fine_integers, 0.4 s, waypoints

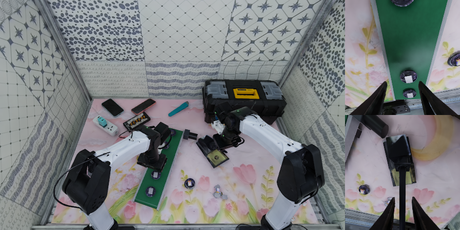R 328 -166 128, 10 4 -99, 33 -94 0, 31. L 253 140 85, -1 1 -100, -35 -94 0, 61. Camera -111 59 887, 64 0 -77, 0 -100 0
32828,-16596,12764,-30733,-5281,-1645,3081,25293,13995,8536,-30876,5585,117,6071

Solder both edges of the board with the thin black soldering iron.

33314,-16393,10550,-30751,-5153,-1590,3154,25291,13994,8539,-30876,5585,116,5972
